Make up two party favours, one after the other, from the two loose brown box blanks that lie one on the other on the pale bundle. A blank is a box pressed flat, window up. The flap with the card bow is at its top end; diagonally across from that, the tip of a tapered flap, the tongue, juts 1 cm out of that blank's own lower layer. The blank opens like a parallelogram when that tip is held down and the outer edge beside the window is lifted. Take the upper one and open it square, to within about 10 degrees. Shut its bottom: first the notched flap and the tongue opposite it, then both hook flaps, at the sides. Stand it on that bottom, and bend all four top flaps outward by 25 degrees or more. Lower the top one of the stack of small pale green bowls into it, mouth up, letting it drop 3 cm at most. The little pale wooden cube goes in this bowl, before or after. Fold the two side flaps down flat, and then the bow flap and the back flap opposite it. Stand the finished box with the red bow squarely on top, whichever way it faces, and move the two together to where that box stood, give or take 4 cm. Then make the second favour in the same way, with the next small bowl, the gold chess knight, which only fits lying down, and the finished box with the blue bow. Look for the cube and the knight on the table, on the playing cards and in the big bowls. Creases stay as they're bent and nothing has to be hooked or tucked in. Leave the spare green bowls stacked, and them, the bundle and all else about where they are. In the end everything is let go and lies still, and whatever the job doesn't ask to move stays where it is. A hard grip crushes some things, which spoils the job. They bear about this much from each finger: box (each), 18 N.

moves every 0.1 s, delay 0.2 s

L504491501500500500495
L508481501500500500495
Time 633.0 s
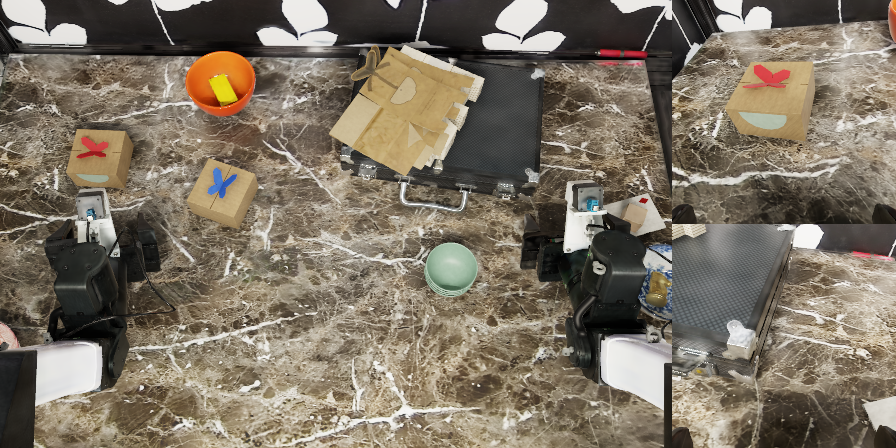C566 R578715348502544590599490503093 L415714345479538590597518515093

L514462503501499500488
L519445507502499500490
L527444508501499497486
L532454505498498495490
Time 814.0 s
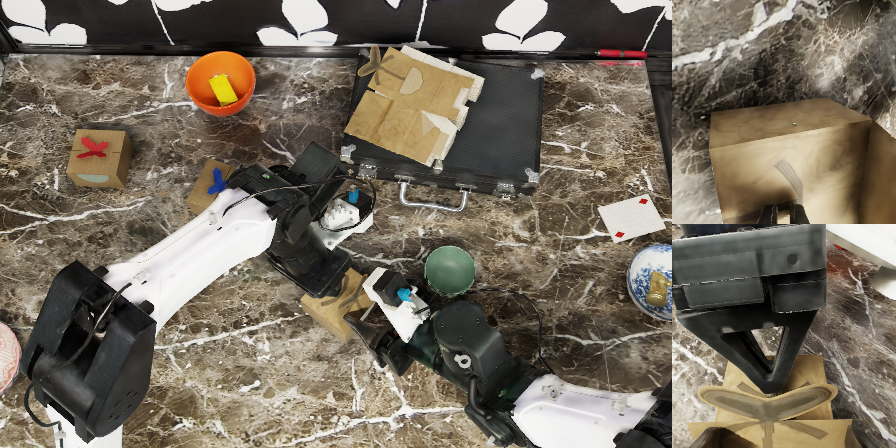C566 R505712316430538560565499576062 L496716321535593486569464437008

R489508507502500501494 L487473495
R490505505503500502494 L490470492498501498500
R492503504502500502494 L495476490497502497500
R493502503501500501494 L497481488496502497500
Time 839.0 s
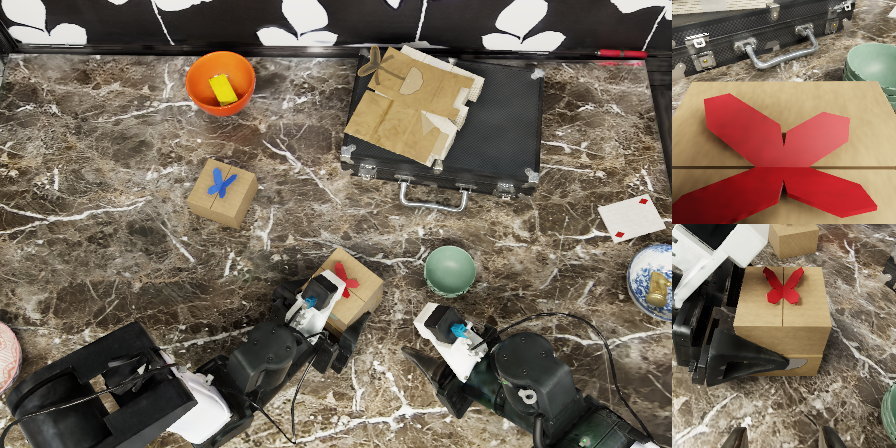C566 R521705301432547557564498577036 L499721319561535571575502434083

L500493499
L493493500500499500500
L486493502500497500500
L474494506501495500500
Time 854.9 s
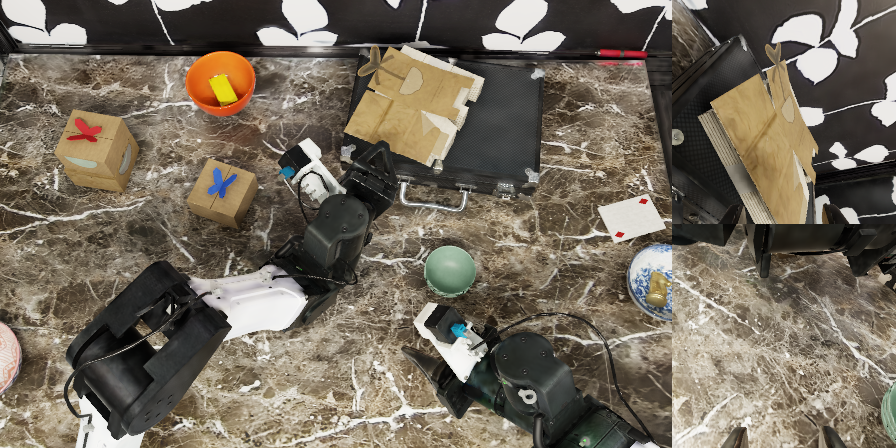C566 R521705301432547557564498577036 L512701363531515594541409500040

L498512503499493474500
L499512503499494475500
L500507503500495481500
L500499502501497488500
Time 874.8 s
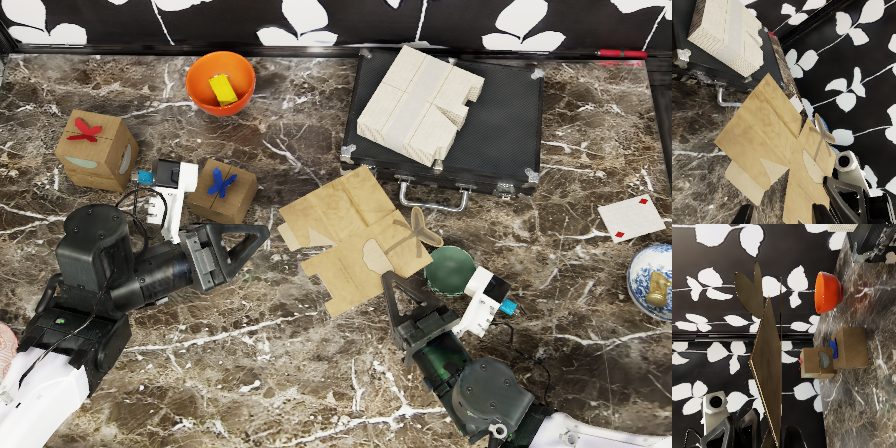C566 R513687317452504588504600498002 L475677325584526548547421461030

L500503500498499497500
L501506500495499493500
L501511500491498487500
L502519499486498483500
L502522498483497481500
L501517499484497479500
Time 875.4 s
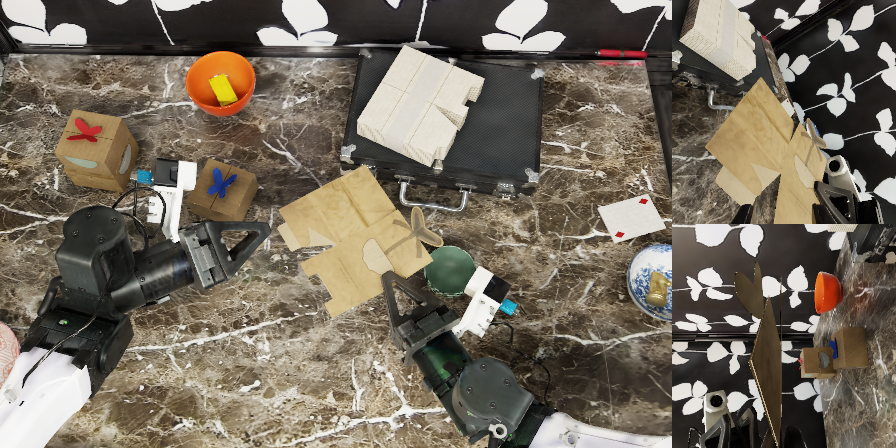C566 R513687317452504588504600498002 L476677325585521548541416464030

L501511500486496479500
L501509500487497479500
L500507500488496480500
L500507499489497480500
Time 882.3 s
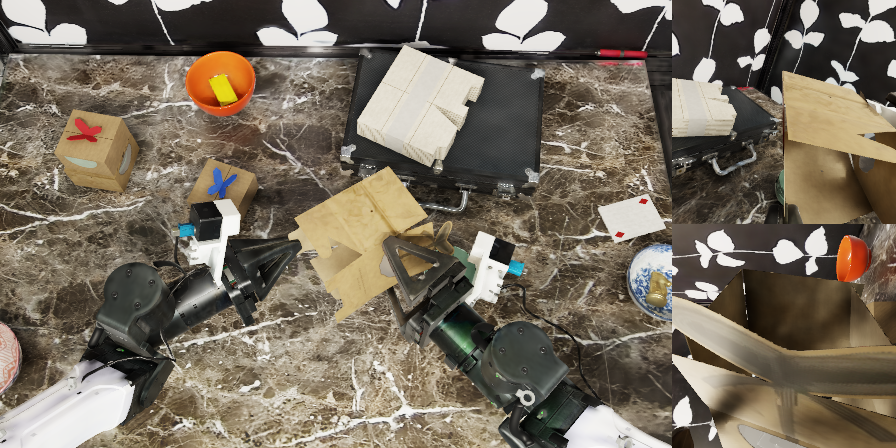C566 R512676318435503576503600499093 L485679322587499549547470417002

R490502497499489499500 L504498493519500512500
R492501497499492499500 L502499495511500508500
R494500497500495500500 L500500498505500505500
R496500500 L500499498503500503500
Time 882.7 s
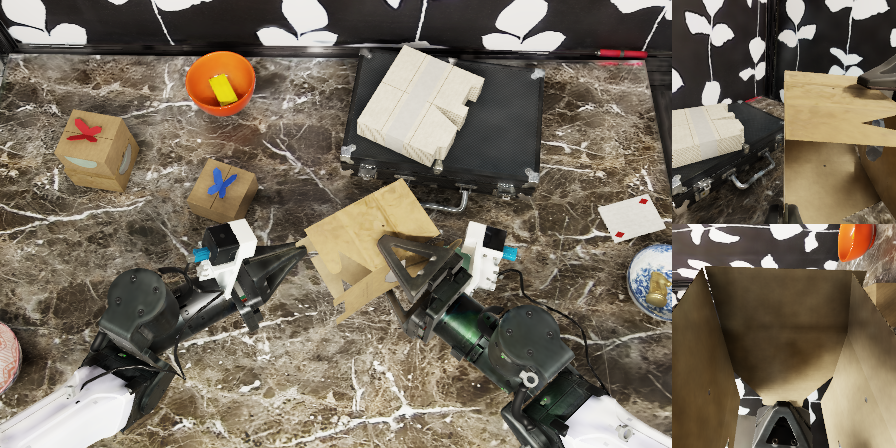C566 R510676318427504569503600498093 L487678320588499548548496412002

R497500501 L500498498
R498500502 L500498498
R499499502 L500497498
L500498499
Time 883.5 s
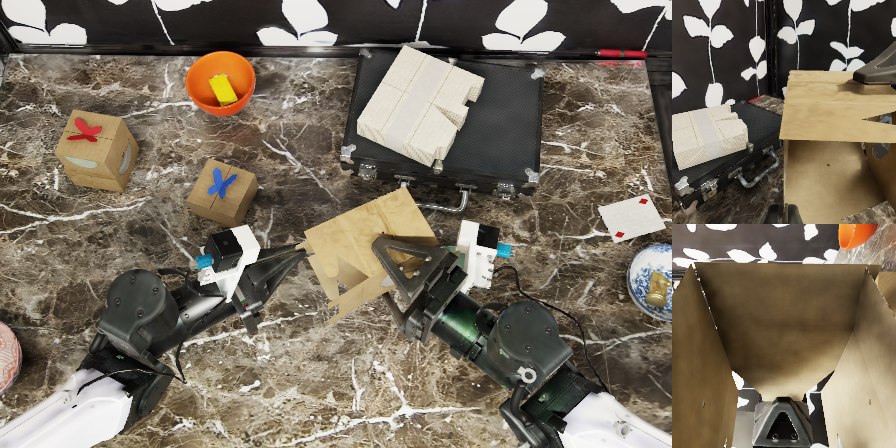C566 R509677318425504566504600498093 L487678320588501548548501412002

hold
R500501500500500500495
R500504500500500500495
R500505500500500500494
R500504500500500500494
R501504499500500500494
R501503498
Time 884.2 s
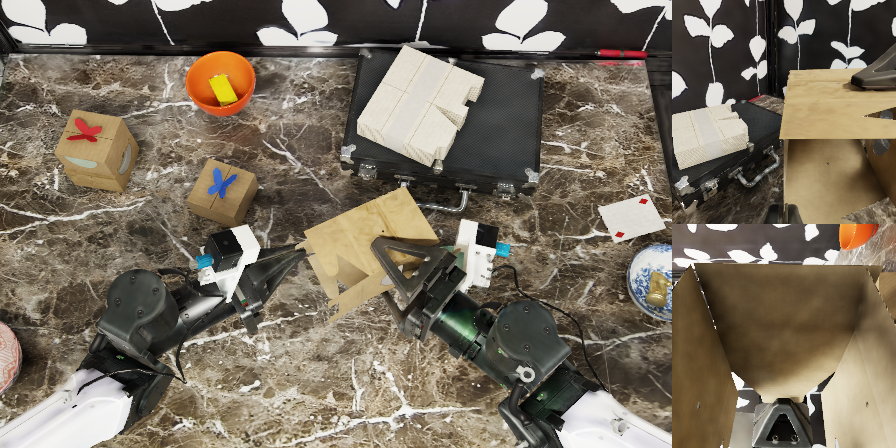C566 R509677318425504566503600498086 L487678320588501548548501412002

R501503498
R501502498
R501502498
R501502498
R501502498
R501502499
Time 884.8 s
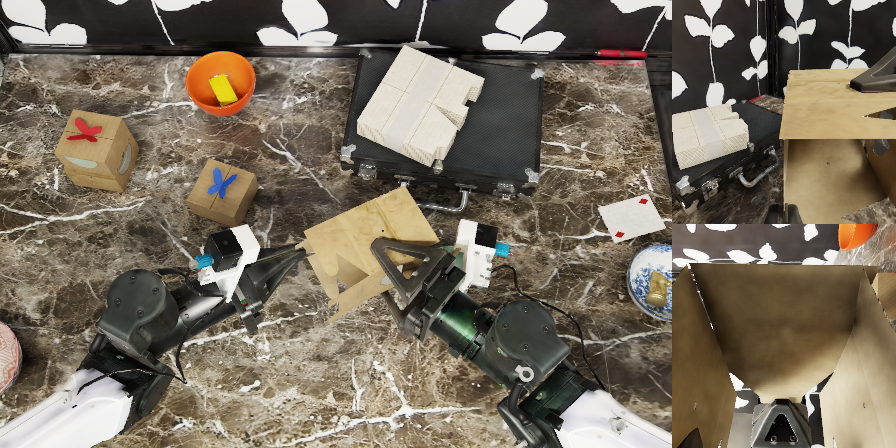C566 R509677318425504566504600498083 L487678320588501548548501412002

hold
hold
hold
hold
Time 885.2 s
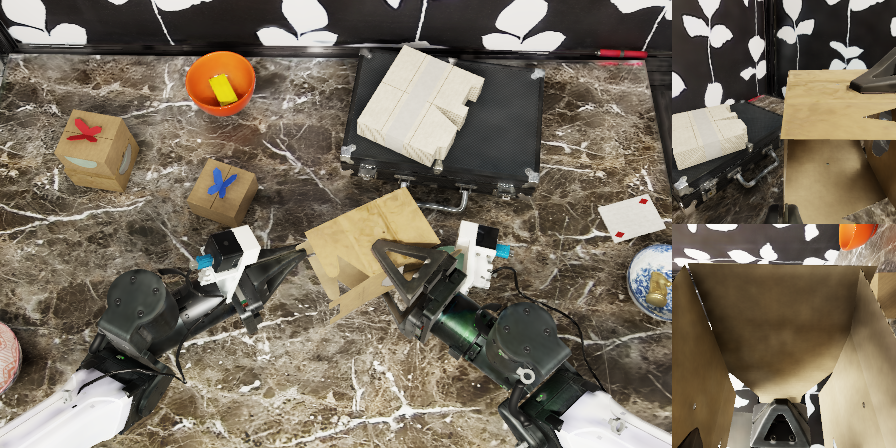C566 R509677318425503566503600499083 L487678319588501548548501412002

L500499501500499500508
L500499501500499500508
L500499500500500500506
R500502500
R500502500
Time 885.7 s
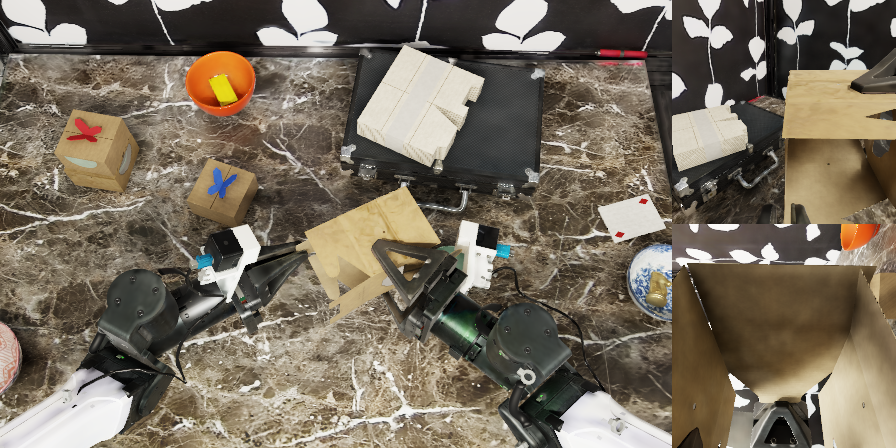C566 R509677318425503566503600499083 L487678320588501548548501412009

R500502500
R500502500 L490502492500503500500
R500502500 L479503485500507500500
R500502500 L489504471500507500500
L504509460498506501500
L520513454497506501500
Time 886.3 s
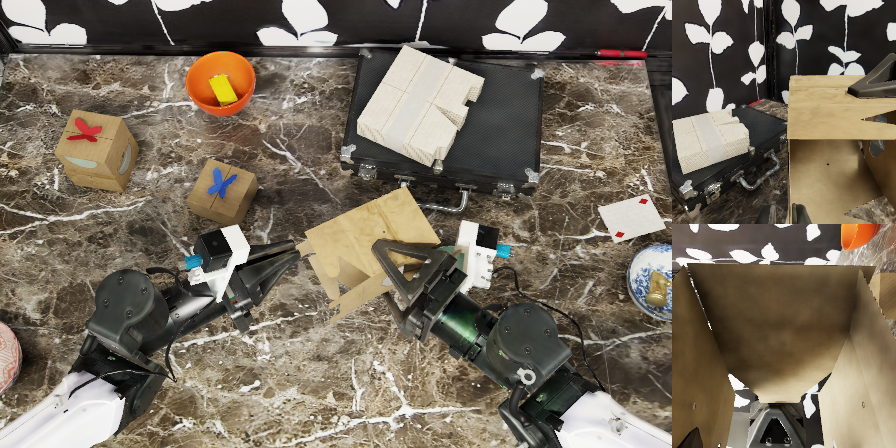C566 R509677318425503566503600499083 L483676319588499548548502412009

L521514459496502502500
L519517467495498502500
L515518474495495503500
L516518481495494503500
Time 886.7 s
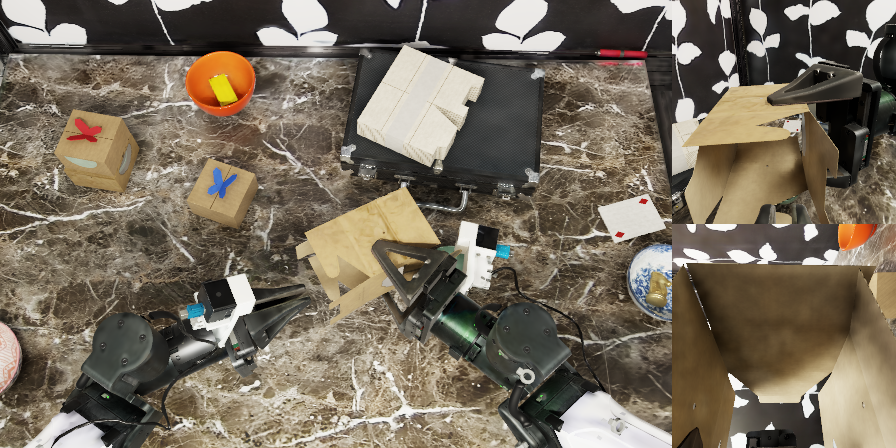C566 R509678318425504566503600498083 L489674303592496538538504408009

L518518487495493504500
L520517500496493503500
L520515511497493503500
L516507523499493501500
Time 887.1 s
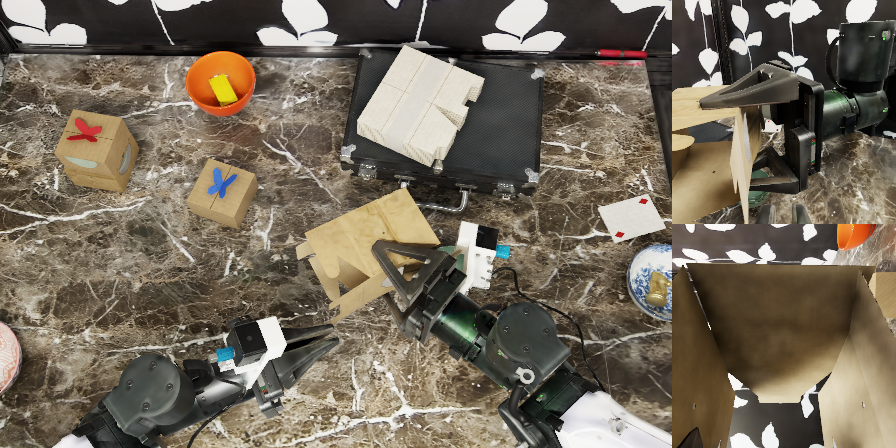C566 R509678318425504566504600498083 L497676293593498537537502407009

L514495526502495498500
L503486530504497495500
L494488534504498496500
L488491537503499497500
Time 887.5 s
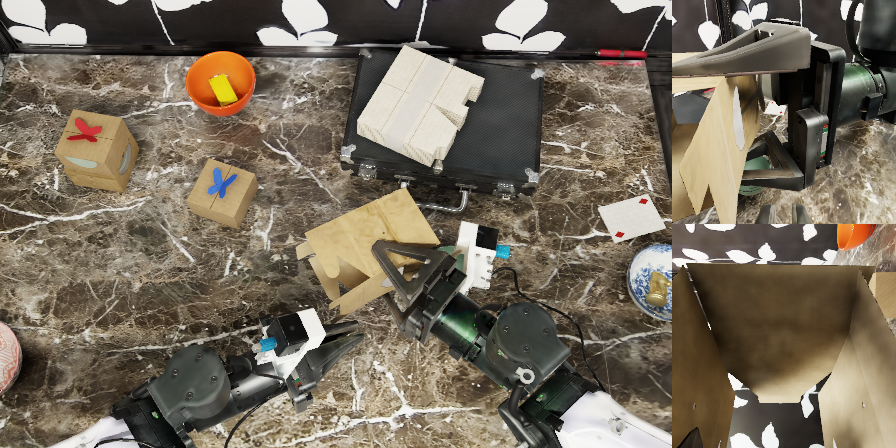C566 R509678318425504566504600498083 L503681298591505541541501409009

L491494533502502497500
L502495524502504498500
L512496517502505498500
L513496506502505498500
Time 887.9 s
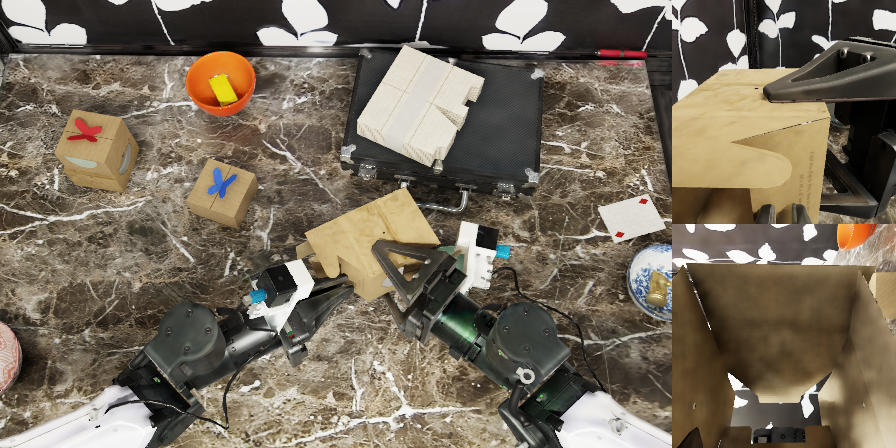C566 R509678318425504566504600498083 L500680311588503546546500411009

L507497502502504498500
L489497494502503498500
L474498489502503498500
L462498483502503499500
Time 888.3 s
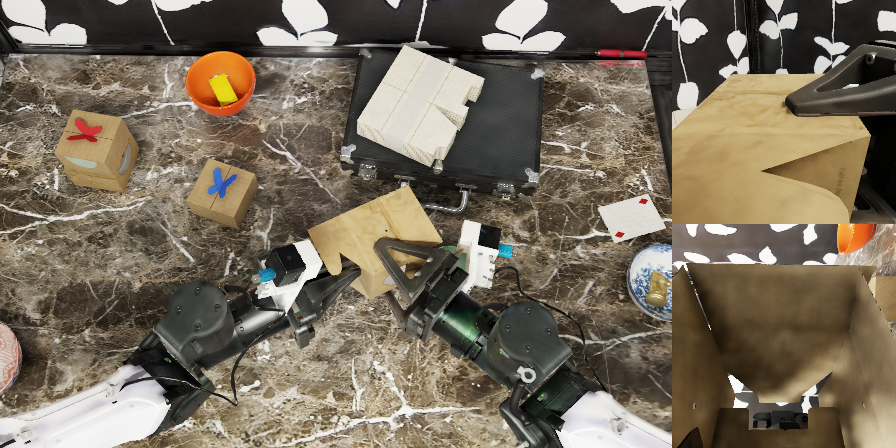C566 R510678319426504567503600498083 L502679315589503545545500411009

L456501484501503500500
L457506487499504501500
L469514490497505502500
L477519503495506503500
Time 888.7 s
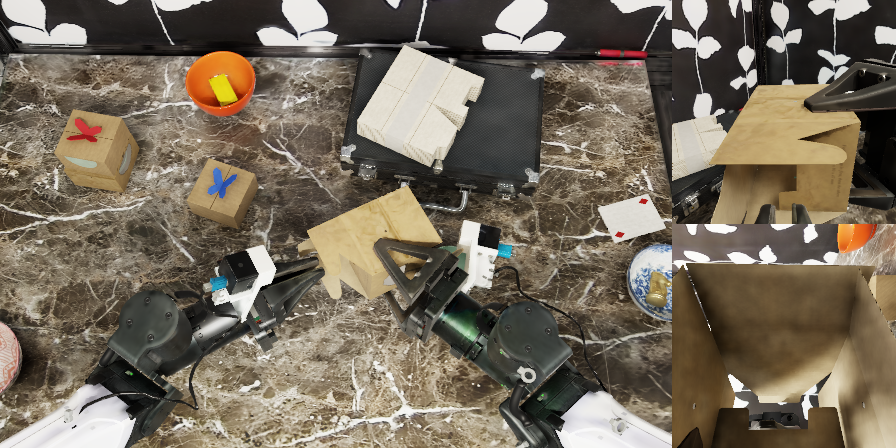C566 R510677319425504566503600498083 L490675314588497547547503412009

L482518514495507502500
L484515518495505502500
L493505520499505500500
L501496519502506499500
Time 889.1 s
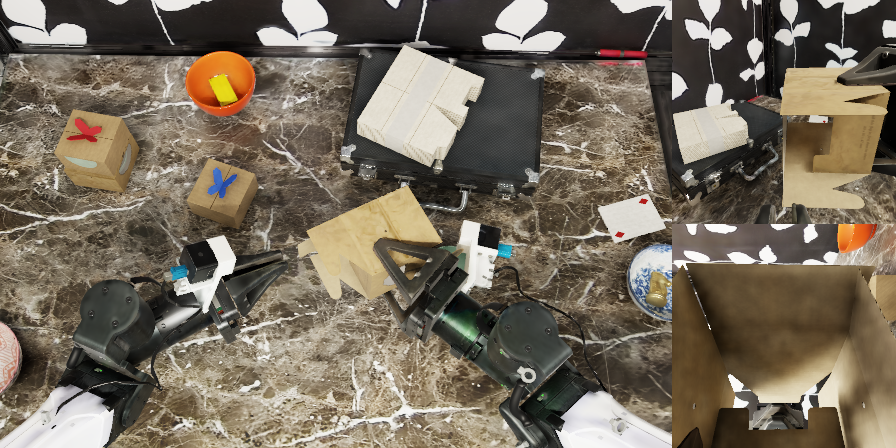C566 R510677319425504566503600498083 L480679318588501547547500412009

L512496519502505499500
L519498517502503499500
L525498509502503499500
L527499504
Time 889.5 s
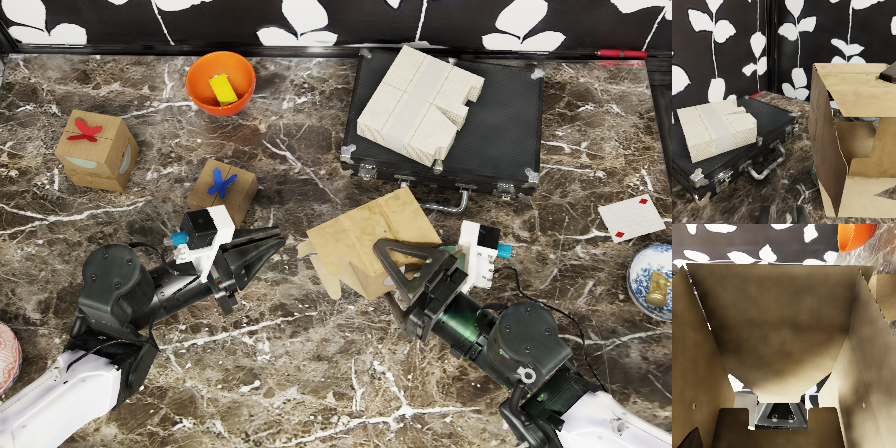C566 R510677318425504566503600498083 L481679325590502545545499410009

L524500491
L521500482
L513501484501497500500
L510502484501496500500
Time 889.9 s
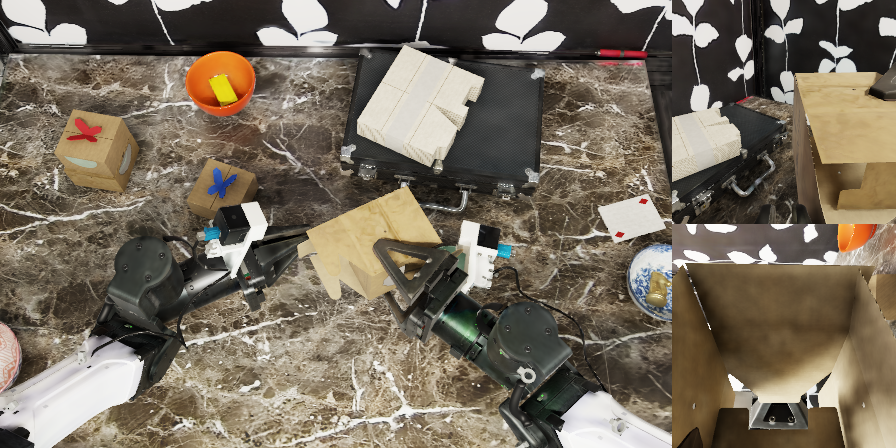C566 R510677318425504566503600498083 L490678324592501540540500408009

L509505487500496500500
L510508487499497501500
L509508488
L503507493499497500500
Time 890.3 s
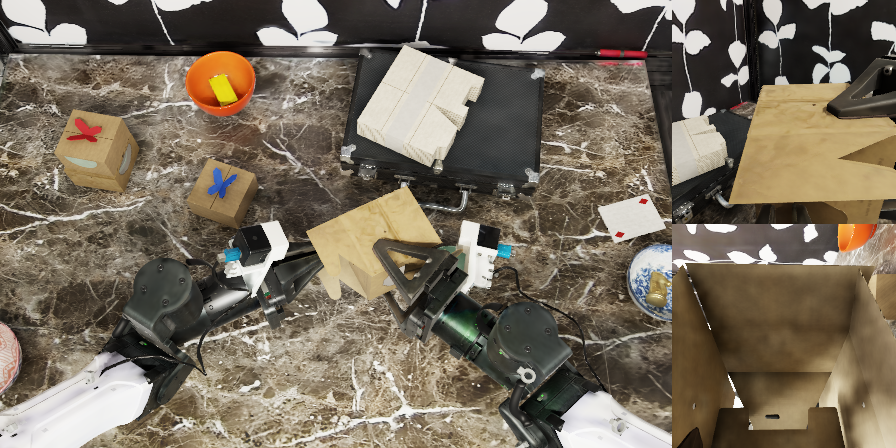C566 R510677318425504566503600498083 L496677319591500541541501409009

L502508497499497501500
L503509499
L505507499
L507507500
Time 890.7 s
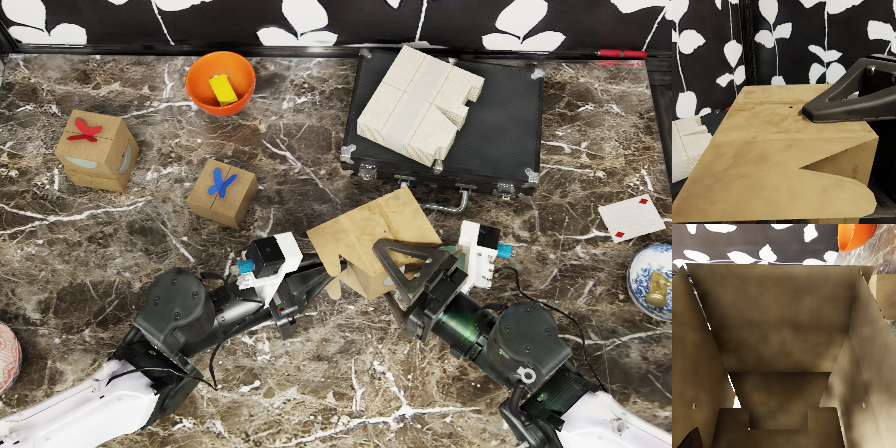C566 R510677318425504566503600498083 L498677316591500542542501409009

L508507501
L509507503
L506504503
L503502503
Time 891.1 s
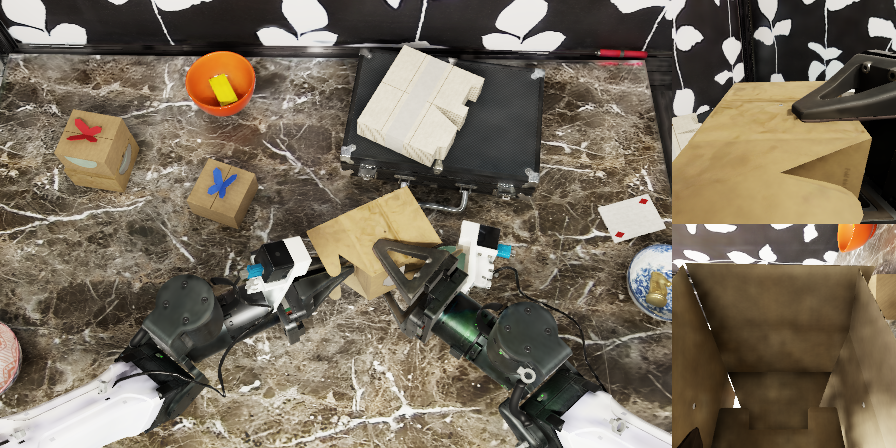C566 R509678318425504566503600498083 L501678315591501542542501409009

L501501503
L500501502
L500500502
L500500502
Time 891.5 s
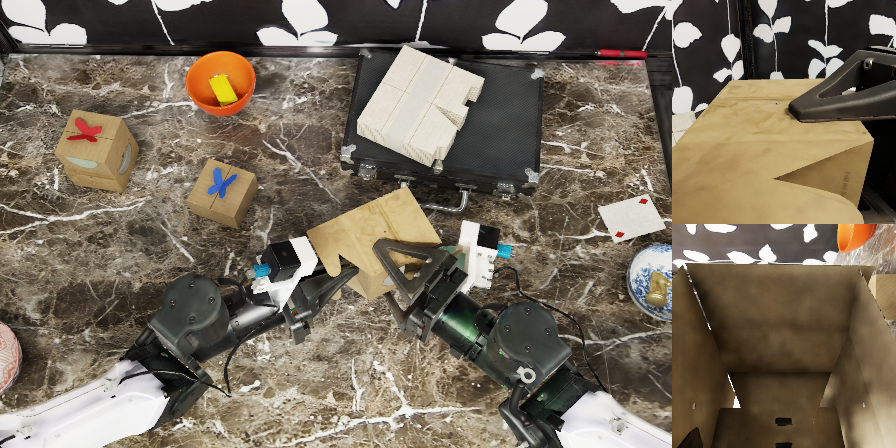C566 R510678319425504566504600498083 L502679315591502542542500409009

hold
hold
hold
hold
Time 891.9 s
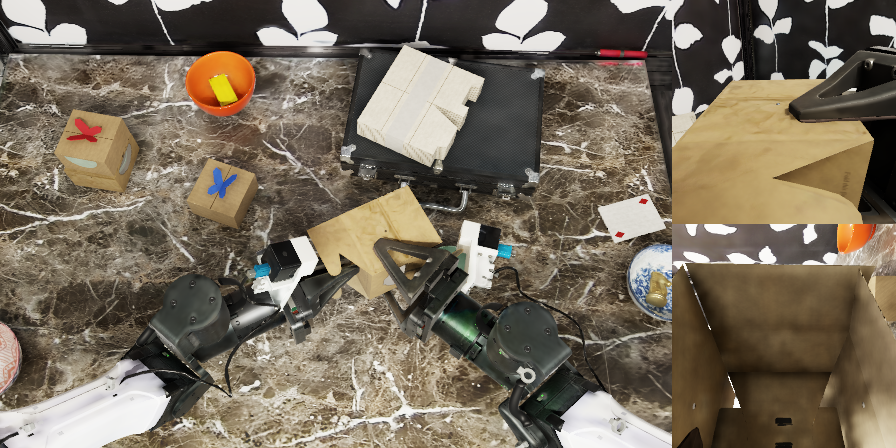C566 R510678319426504567504600498083 L502679316591501542542501409009

L485500497
L471499493
L460499487
L458494483
L465491481497505501500
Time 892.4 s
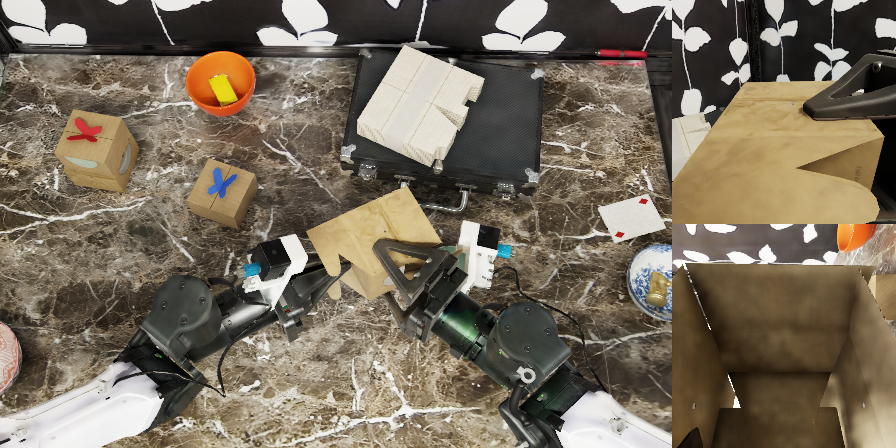C566 R509678318425504566504600498083 L497677317589499545545502411009

L481481483495507502500
L493474485493507503500
L507476491492507503500
L512480497493505503500
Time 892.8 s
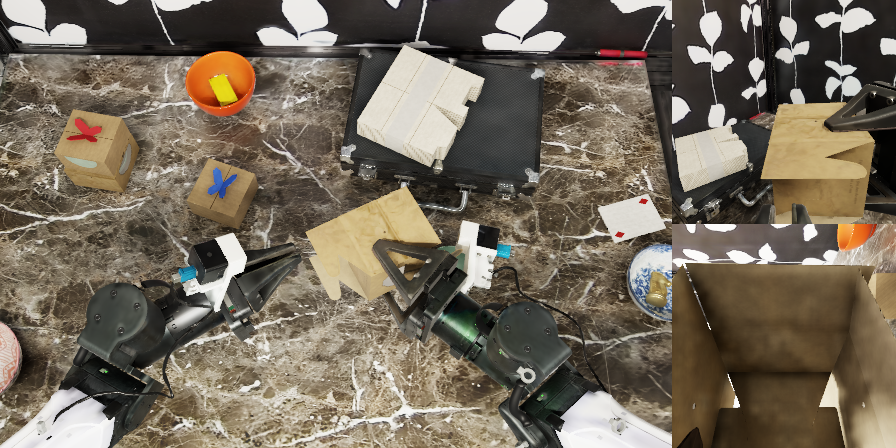C566 R509678318425504566504600498083 L486668315588495547548505412009

L519499502492504504500
L524512506491504504500
L523521509492502503500
L519522509495501502500
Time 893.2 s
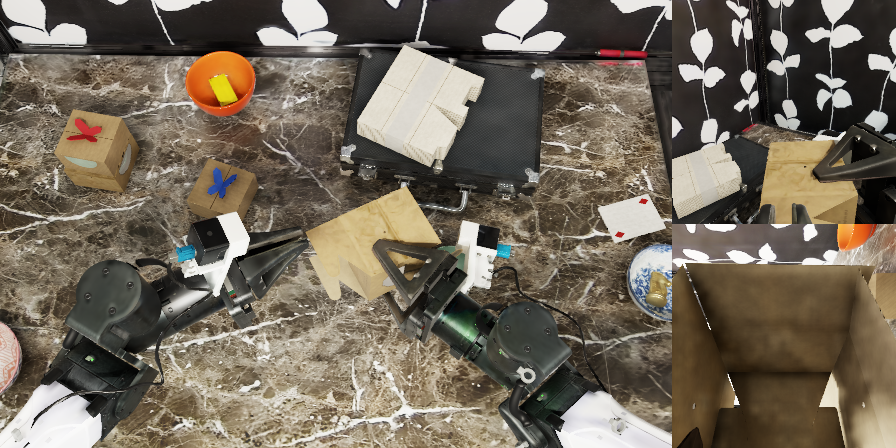C566 R509678318425504566504600498083 L490658315590496544544504410009

L512526505
L506528502
L505533500
L506535499
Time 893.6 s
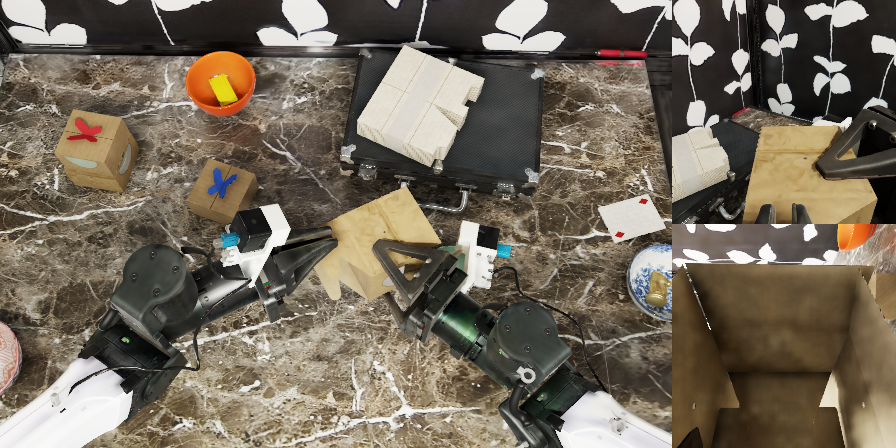C566 R509678318425504566504600498083 L496666319590501543543501410009

L510523500
L511511501
L507501499
L503498498
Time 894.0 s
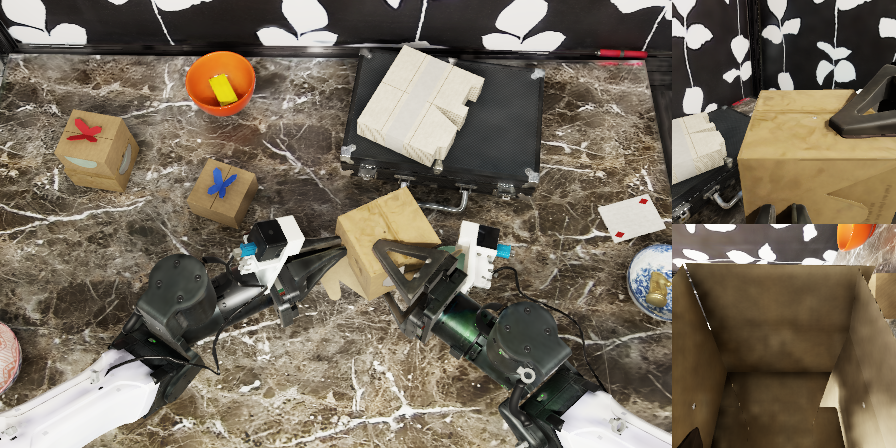C566 R509678318425504566504600498083 L499676320590502543543500410009

L489498489
L476499482
L464500475
L462510473
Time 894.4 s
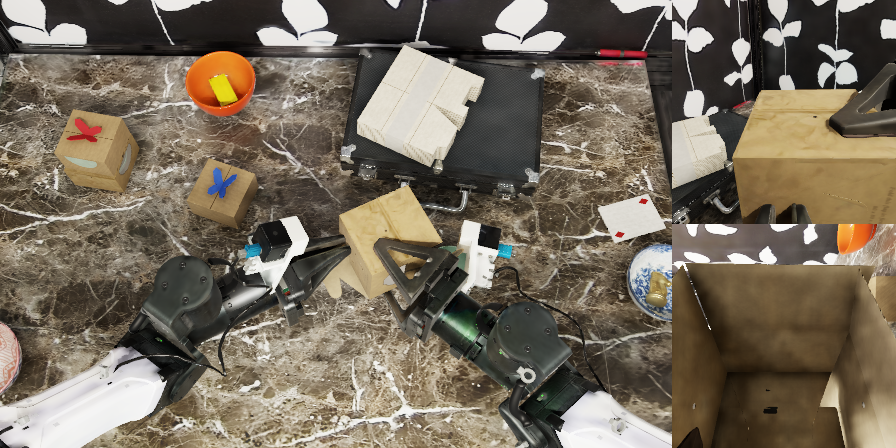C566 R510678319426504567503600498083 L499676320590501544544501410010

L467524473497504501500
L482541478495505502500
L493546484496506502500
L502542489499506500500
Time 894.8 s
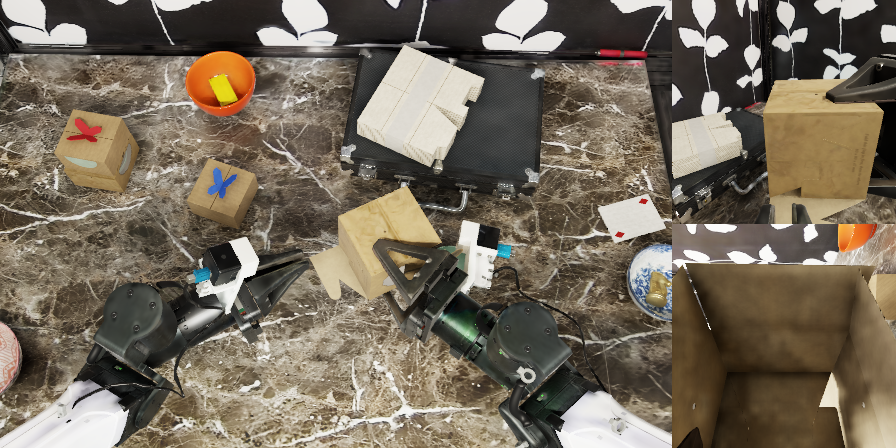C566 R509677318425504566503600498083 L486678315588499547547502412010

L504537493501505499500
L506525495504504498500
L510513496506504497500
L516500499507503496500
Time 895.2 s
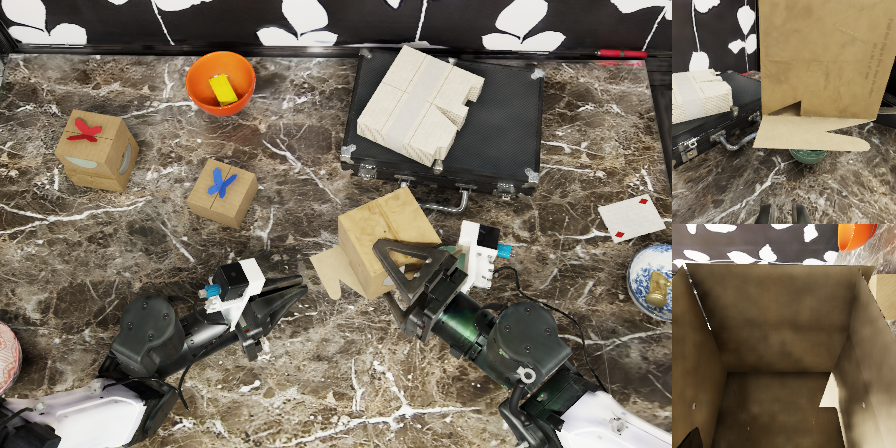C566 R509677318425504566503600498083 L486695315589506545545497411010

L522494503506502497500
L522483508505501497500
L519479510504500498500
L511475506
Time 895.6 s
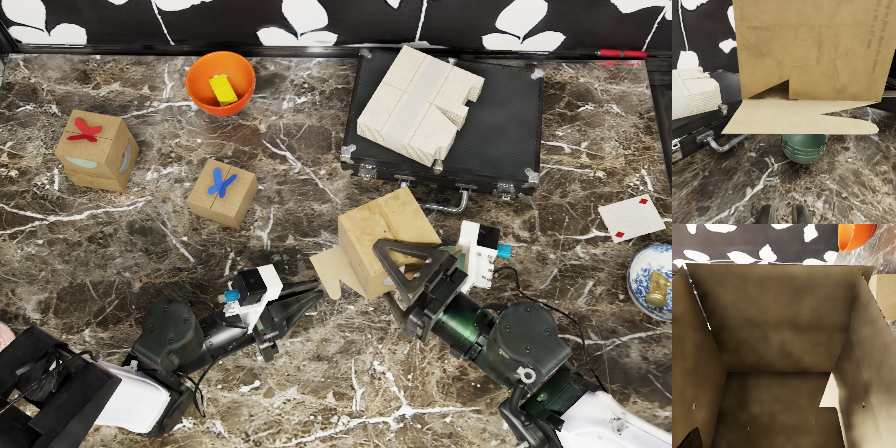C566 R509677318425504566503600498083 L492698315590502543543499410010

L505471501
L503468499497501502500
L506473500496501503500
L510492501494501504500
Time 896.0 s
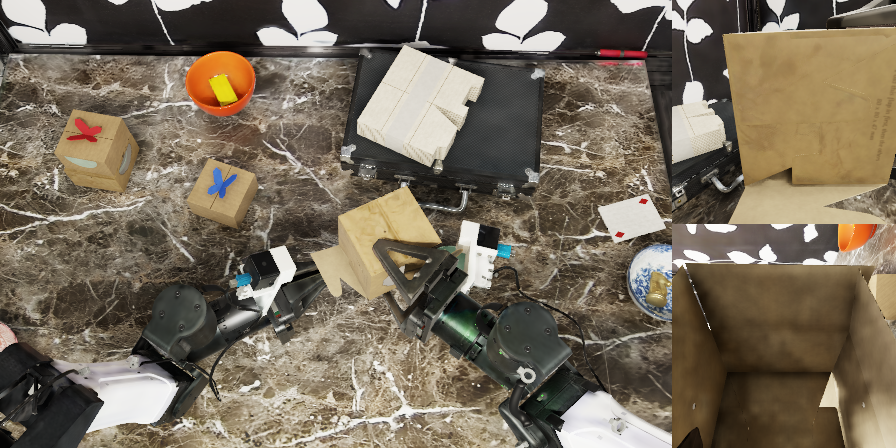C566 R509677318425504566503600498083 L496687319590496544544503410010

L513506502492502505500
L508514500492501505500
L504513500494501504500
L491511492495501503500
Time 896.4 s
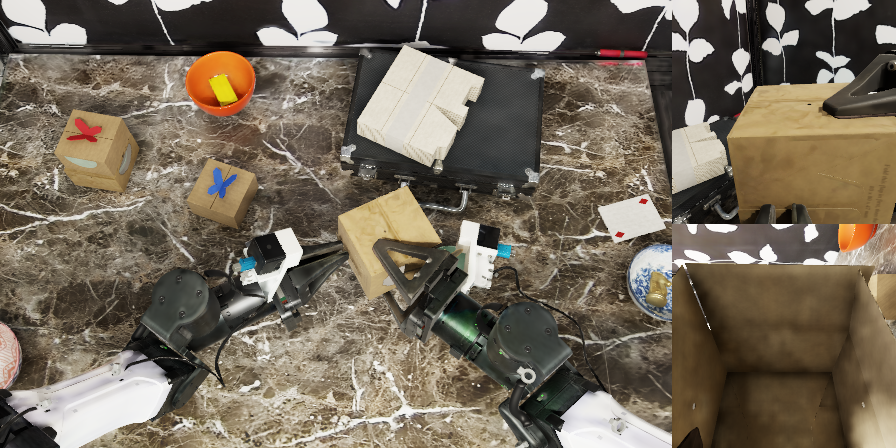C566 R509677319425503566503600499083 L499679320590496543544504410010

L482509486495501503500
L477508481496502503500
L476505480496502502500
L482506481496503502500
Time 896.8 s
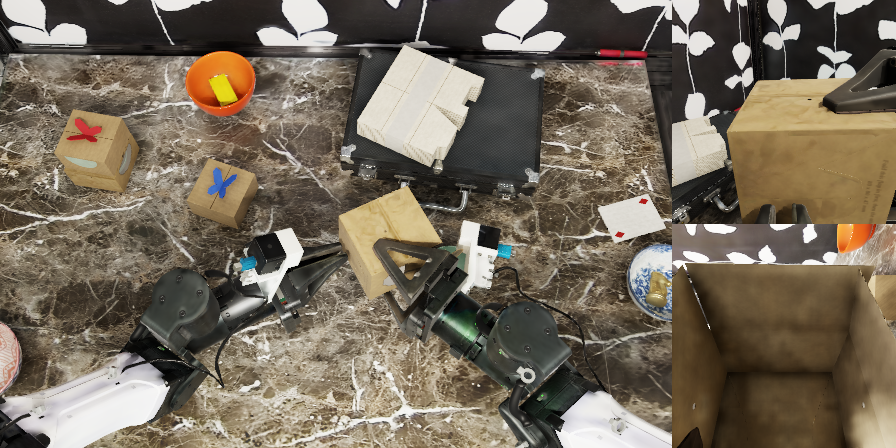C566 R510678319425504566504600498083 L497679319589498545545503411010

L486509482495504503500
L489511483495504503500
L490512485495504503500
L491513485495504503500
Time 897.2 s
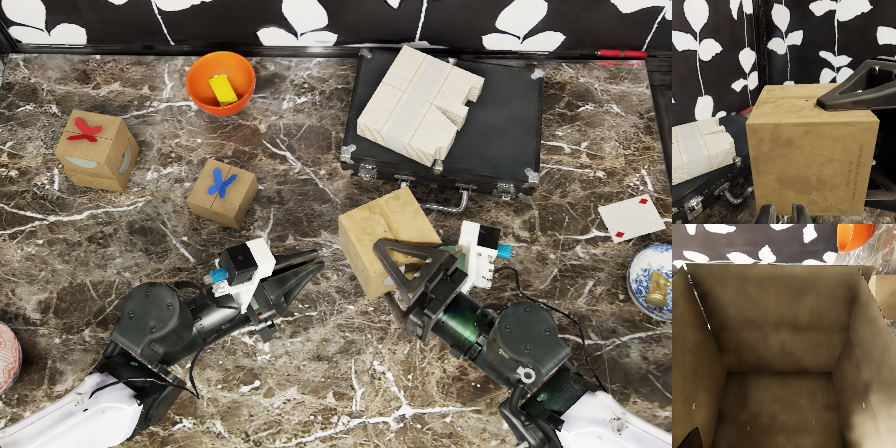C566 R510678319425504566504600498083 L491676316589496546546503411010

L491513486495504502500
L491512486495504502500
L492511487495504502500
L495511488495504502500
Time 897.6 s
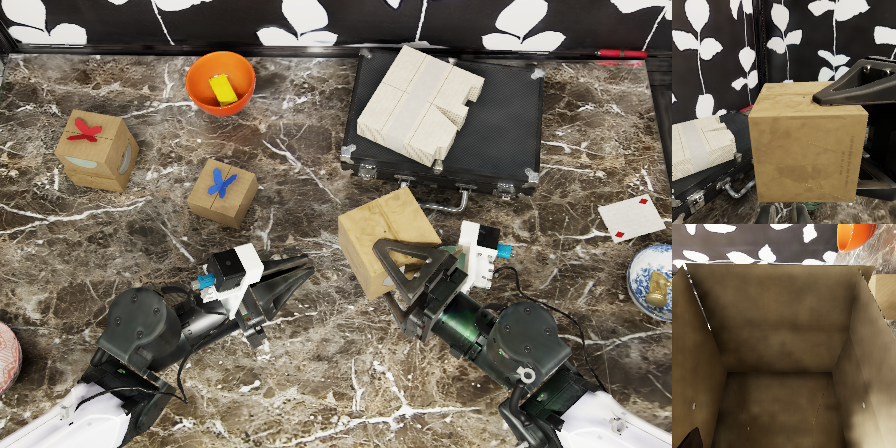C566 R510678319425504566504600498083 L489676314589497545546503411010

L497512489495504502500
L498514490495503502500
L498514491495503502500
L498513491495503502500
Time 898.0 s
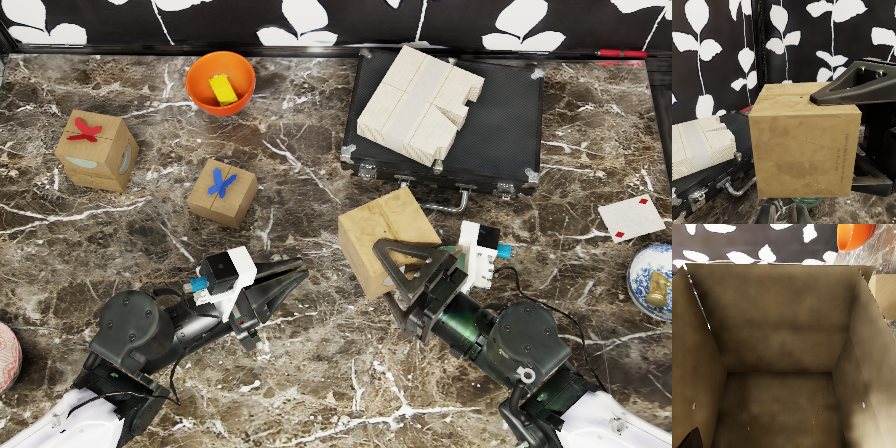C566 R510678319425504566504600498083 L487675313589497545545503411010

L498511492496503502500
L498509493496503501500
L499506496497502501500
L500504497
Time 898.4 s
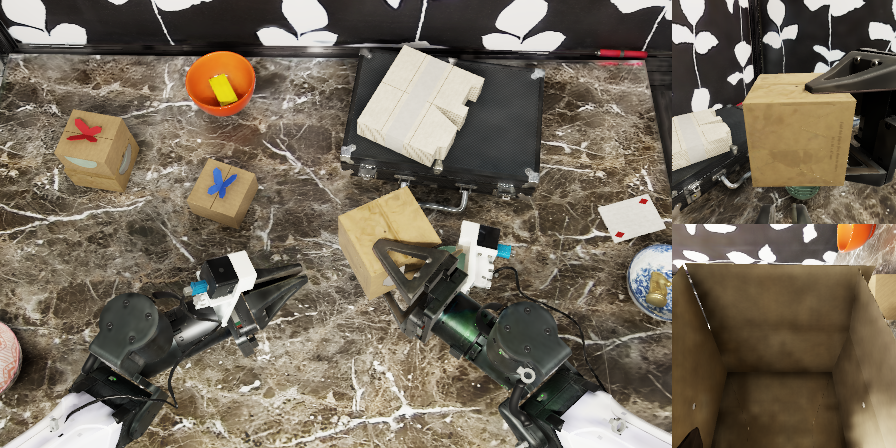C566 R510678319425504566504600498083 L487677312590499544544502410010

hold
hold
hold
hold
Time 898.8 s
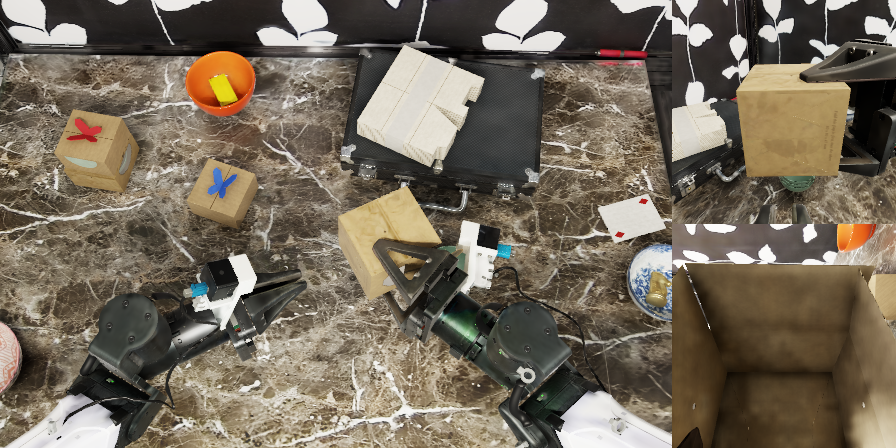C566 R510678319425504566504600498083 L487679311591501542542501409010

R499503500503499496500 L498501498499498502500
R498506499505499493500 L496503495497497504500
R496512499510497487500 L492507490495495507500
R495517499513497482500 L490514489492493511500
R493522499515496479500 L488522486489491514507
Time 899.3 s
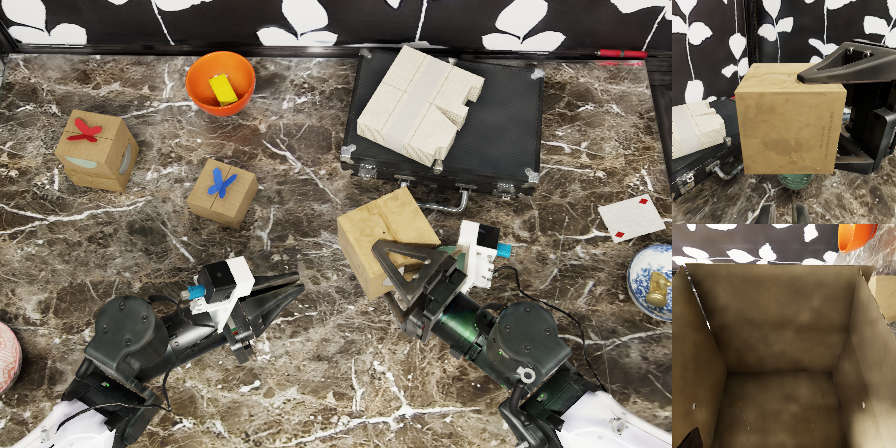C566 R509678318425504566506600501083 L486678310590502543543500410010

R493522498516495478500 L487528486486490517507
R493523498517495477500 L485530486485489519507
R493523497517494476500 L483530486484488521500
R493524497518494476500 L481526485484487522506
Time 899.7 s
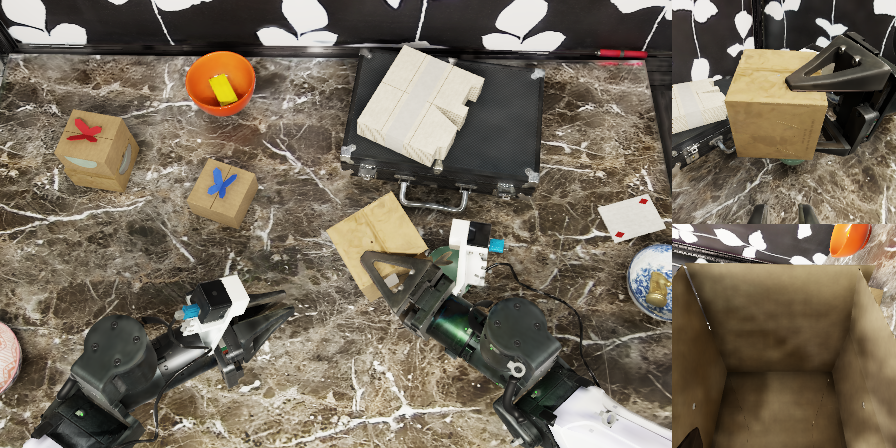C566 R508683318424509564524596514083 L482680303587514547548498412017

R494525498518495476500 L478524483485486522500
R494526498517495475500 L476525482485485523506
R495525498517495475500 L473527481484484524500
R495524499517495475500 L472525482484483523506
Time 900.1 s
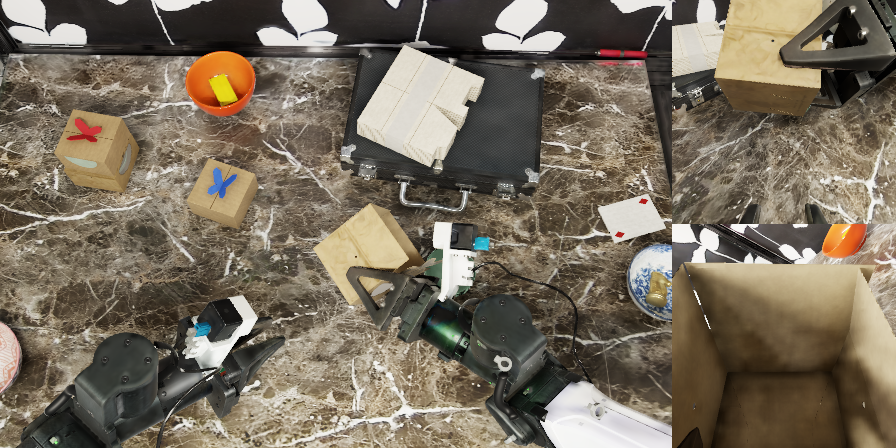C566 R505688317423516561542585531083 L479686296578536551555497417023

R496526500517496475500 L470523483485482523500
R497528500517497475500 L475517491490485517500
R498528501518497475500 L480509499494488511500
R499527502518498475500 L486503505498491507500
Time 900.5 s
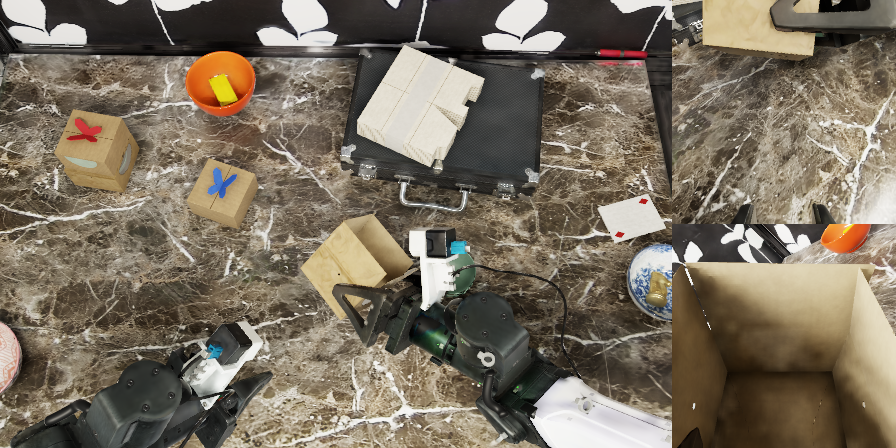C566 R503694316422523559556568547083 L474691288565557550563498422030

R499525503518498475500 L492497506500494504500
R499525502518498475500 L496493506501495501500
R499526502518498475500 L498491506502496500500
R500529503517498475500 L499492505502497500500
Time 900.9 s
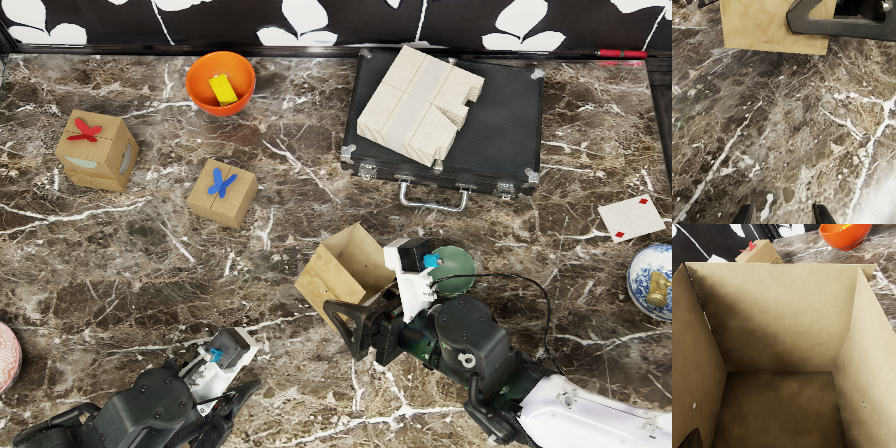C566 R500700315425530559565546560083 L470695287557565551567499426030

R501531503517498475500 L499495503
R501534504517498477500
R501533503516498479500
R502526504514499484500
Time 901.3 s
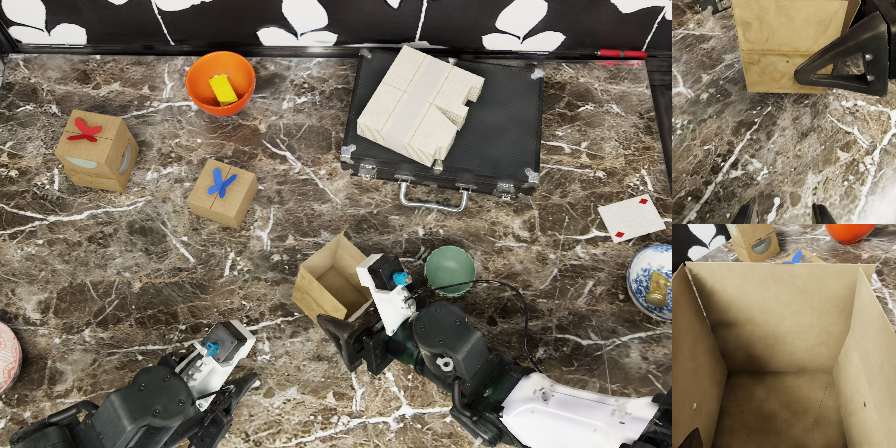C566 R499708315429537560570521569083 L470693289555564554570501428030

R503519504511501490500
R504514504508502495500
R505515503505502497500
R506515501503502497500
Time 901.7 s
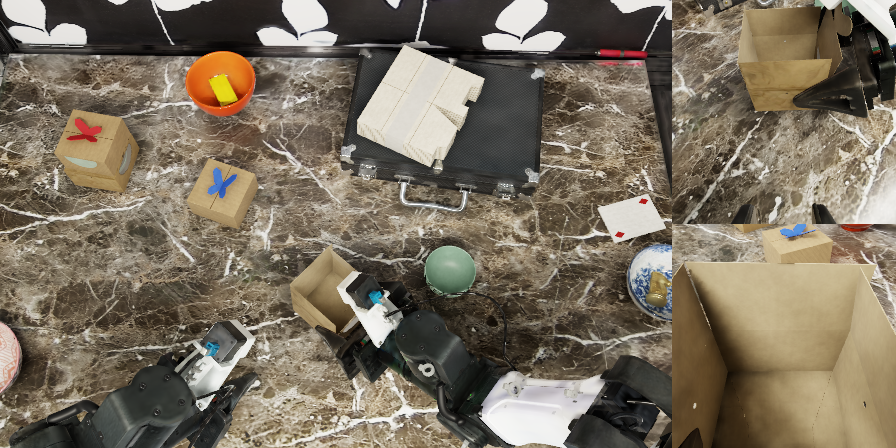C566 R498716315433541562569503572083 L469693289554564554570501429030

R507513500501502497500
R508513499501502497500
R508515498500502497500
R509519498499502497500
